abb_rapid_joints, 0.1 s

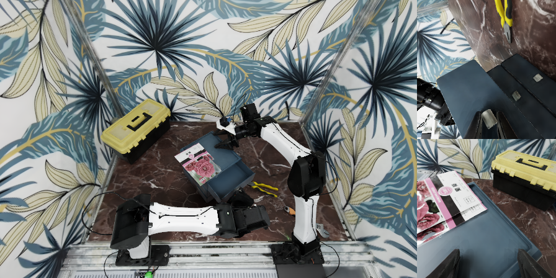R joints 21 121 110 -46 -56 -55, 411 12 237, -4 90 -43, 100 6 4, 69. L joints -84 95 70 -28 -55 63, 187 -72 193, 84 -22 -49, -35 46 -81, 15. Camera -114 62 894, 63 -2 -78, -1 -100 1
T_ROB_R: MoveAbsJ [21.3,120.6,109.6,-45.7,-56.1,-54.7], vmax, fine, tool0;
T_ROB_R: g_MoveTo 69.0;
T_ROB_L: MoveAbsJ [-83.7,95.4,70.2,-27.8,-55.1,62.6], vmax, fine, tool0;
T_ROB_L: g_MoveTo 15.3;

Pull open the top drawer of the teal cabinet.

T_ROB_R: MoveAbsJ [21.6,121.9,109.4,-47.0,-53.7,-54.6], vmax, fine, tool0;
T_ROB_R: g_MoveTo 69.5;
T_ROB_L: MoveAbsJ [-88.8,99.6,75.9,-36.9,-58.3,55.7], vmax, fine, tool0;
T_ROB_L: g_MoveTo 0.0;
